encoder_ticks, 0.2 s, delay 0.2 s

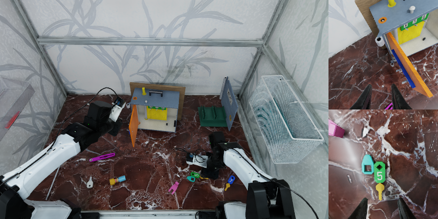R joints 6 72 38 -50 -13 -67, 198 -246 61, 9 23 -97, 96 -29 2, 41. L joints -28 74 62 -27 -11 10, 359 147 243, 76 -19 -62, -43 -86 -27, 29. Camera -151 -43 902, 65 -2 -76, -1 -100 2
2113,2868,2485,1474,1904,1281,41,1731,2895,2758,1744,1925,2166,29

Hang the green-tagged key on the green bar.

2120,2868,2476,1479,1889,1283,42,1821,2819,2759,1596,2015,2191,29
